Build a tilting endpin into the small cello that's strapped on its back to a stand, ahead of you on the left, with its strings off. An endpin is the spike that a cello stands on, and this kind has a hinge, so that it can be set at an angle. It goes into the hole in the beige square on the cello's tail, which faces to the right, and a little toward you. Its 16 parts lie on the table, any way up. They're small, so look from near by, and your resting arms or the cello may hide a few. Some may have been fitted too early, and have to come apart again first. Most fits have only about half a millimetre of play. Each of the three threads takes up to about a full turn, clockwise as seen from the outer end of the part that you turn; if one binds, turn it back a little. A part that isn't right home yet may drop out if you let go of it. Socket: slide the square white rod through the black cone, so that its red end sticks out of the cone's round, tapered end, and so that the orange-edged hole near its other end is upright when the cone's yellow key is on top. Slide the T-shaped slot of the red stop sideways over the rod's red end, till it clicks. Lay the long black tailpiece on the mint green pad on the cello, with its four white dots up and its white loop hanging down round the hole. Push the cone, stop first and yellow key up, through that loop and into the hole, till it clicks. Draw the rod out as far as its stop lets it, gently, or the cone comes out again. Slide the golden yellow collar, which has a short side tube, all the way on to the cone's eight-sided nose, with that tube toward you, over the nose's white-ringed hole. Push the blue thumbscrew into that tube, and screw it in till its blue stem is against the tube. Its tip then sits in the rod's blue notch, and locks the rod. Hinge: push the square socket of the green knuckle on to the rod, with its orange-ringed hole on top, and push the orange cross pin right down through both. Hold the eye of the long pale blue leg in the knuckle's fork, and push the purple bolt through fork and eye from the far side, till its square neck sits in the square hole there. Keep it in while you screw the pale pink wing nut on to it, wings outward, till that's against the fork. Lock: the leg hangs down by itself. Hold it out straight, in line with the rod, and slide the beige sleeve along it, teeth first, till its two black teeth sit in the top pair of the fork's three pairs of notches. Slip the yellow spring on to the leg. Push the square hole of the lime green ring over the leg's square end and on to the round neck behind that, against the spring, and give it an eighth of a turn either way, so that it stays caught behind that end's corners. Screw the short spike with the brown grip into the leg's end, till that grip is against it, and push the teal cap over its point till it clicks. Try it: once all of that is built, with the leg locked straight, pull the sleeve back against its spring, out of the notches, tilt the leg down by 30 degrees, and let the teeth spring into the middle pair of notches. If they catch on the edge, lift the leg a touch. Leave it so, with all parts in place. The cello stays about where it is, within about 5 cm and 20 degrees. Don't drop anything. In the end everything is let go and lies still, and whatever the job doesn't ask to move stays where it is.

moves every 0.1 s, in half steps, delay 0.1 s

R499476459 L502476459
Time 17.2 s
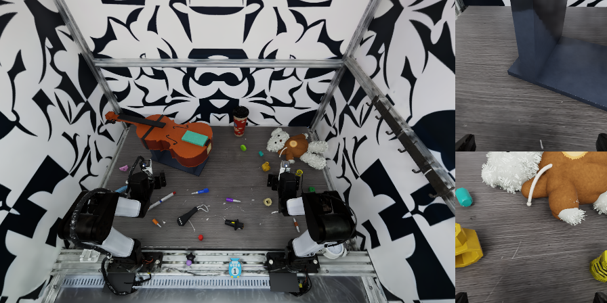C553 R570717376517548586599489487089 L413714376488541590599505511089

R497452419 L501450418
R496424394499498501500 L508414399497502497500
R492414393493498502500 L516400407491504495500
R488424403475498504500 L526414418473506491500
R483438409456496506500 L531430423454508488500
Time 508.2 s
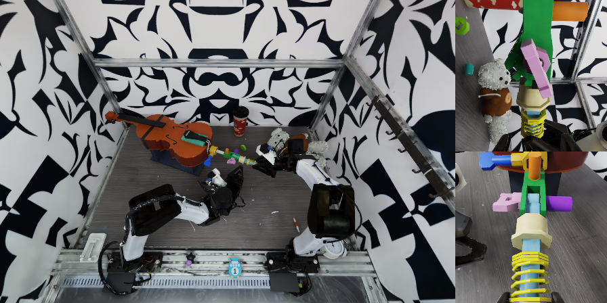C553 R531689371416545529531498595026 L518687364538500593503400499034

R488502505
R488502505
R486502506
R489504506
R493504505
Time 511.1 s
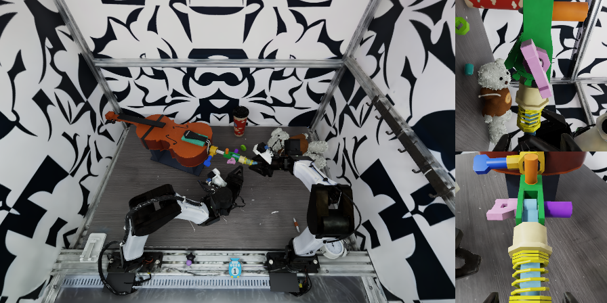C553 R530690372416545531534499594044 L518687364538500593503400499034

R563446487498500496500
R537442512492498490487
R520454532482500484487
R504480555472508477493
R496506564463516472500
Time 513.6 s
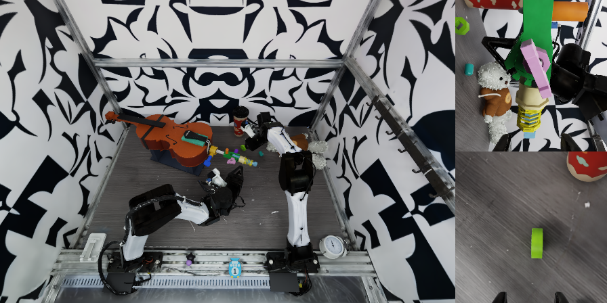C553 R530712415465587535575503566032 L518687364538500593503400499034

R490510523506504497500
R490512523506502497500
R490512523506502497500
R490506520506502497500
R492500517504502498500
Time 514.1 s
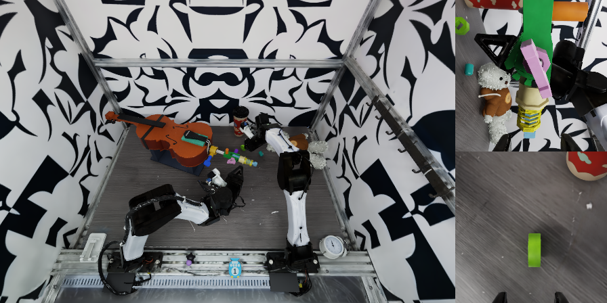C553 R530715417466587536576503565032 L518687364538500593503400499034

R492496517506502500500
R494494516506502500500
R495496514
R495498512
R495498512
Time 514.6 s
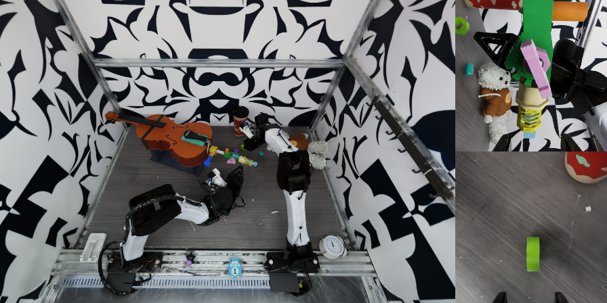C553 R529715418466587537576502565032 L518687364538500593503400499034

R496498507
R499500504
hold
hold
hold
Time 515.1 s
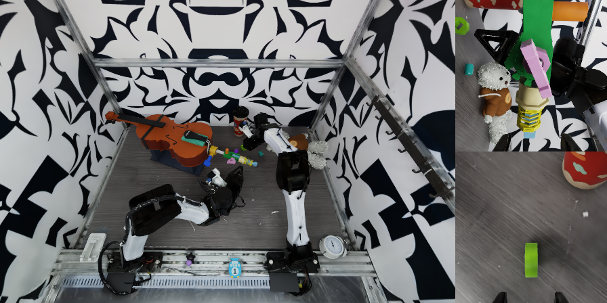C553 R529715419467586538576501565032 L518687364538500593503400499034

R496514504
R493528507500502497500
R492530509
R490530508
R490522508
R495516509
R495510509
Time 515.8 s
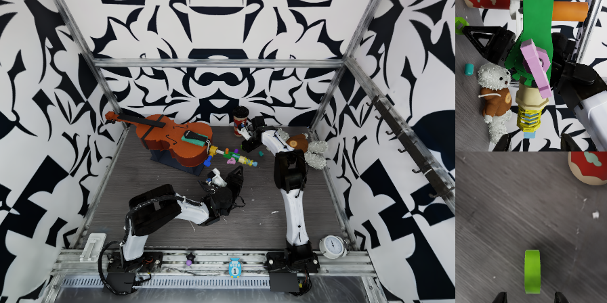C553 R527721420468587537577500564032 L518687364538500593503400499034

R496510507
R495512509
R493514507
R495514506
R496508502
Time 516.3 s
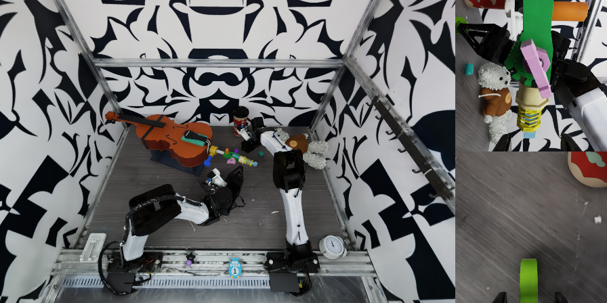C553 R527724422469587538577500564032 L518687364538500593503400499034

hold
hold
hold
hold
hold
R499500499500500500469
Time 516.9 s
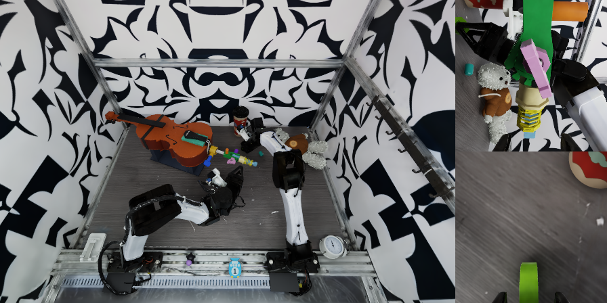C553 R526725422468587538577500564032 L518687364538500593503400499034

R499500499500500500469
R501500499500500500488
R501500499500500500490
R501500499500500500490
R501500499500500500490
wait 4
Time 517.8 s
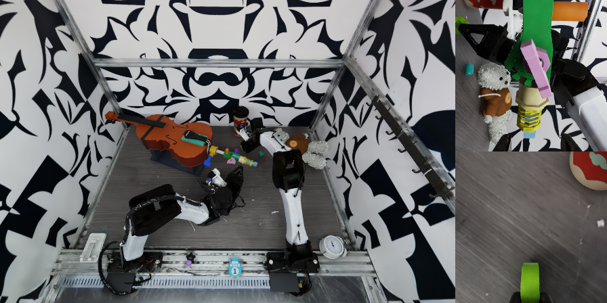C553 R526725422468587539577499564011 L518687364538500593503400499034

hold
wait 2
R501502496
R501500496
R501500496
R501500496
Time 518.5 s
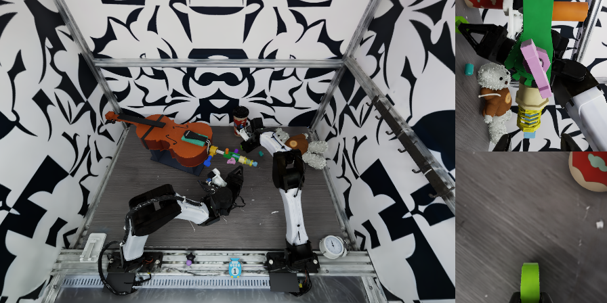C553 R526725423468586539577499564011 L518687364538500593503400499034

R501500496
R501500496
R501502496
R501500496
R501502496
R501502496
R501502496
R501500496
R501500496
R501500496
R501500496
hold
R501470499
R501440499
R522432485497500492490
R543424477498498485490
R555424474502496480490
R562430470502494477490
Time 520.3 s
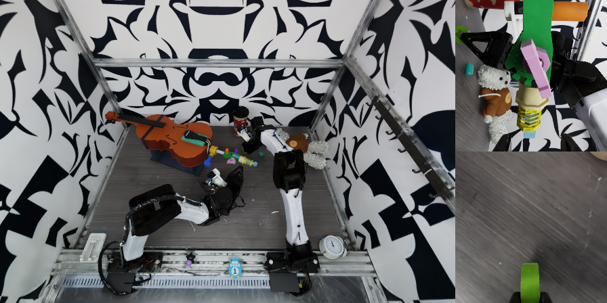C553 R529722415473592530577502564011 L518687364538500593503400499034

R570444464502492474490
R571464454496490472490
R569476447493488472490
R567480447493486472490
R564478450494486473490
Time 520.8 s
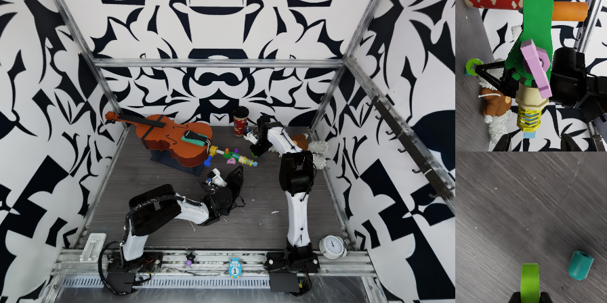C553 R541716403486597520573497568011 L518687364538500593503400499034

R564474450494486473490
R561472450495486476490
R561474447493484475490
R561478444492484476490
R561480442490482478490
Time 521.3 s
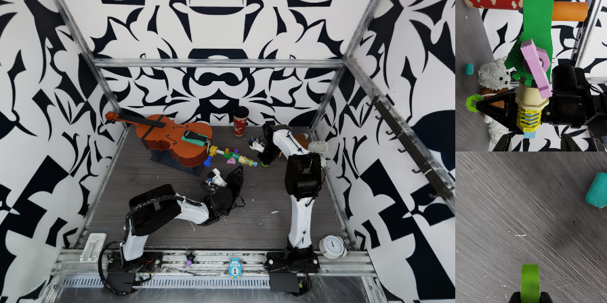C553 R552716389500600508567494574011 L518687364538500593503400499034

R561482442488482478490
R559482440488482478490
R558486439486482479490
R555488439486482479490
R548498449489482482490
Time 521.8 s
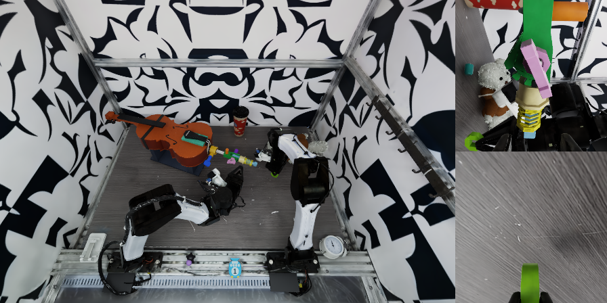C553 R562715373512599494559498580011 L518687364538500593503400499034

R541506464492484485490
R533510476494486489490
R528510487498488490490
R521504497503492494490
R516504509507494495490
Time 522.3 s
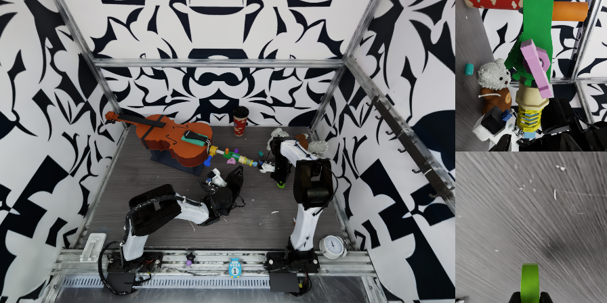C553 R568719362520597484553503585011 L518687364538500593503400499034

R511504521511496497490
R508506526513496498490
R506508527511496499490
R506510527511496499490
R506512527511498499490
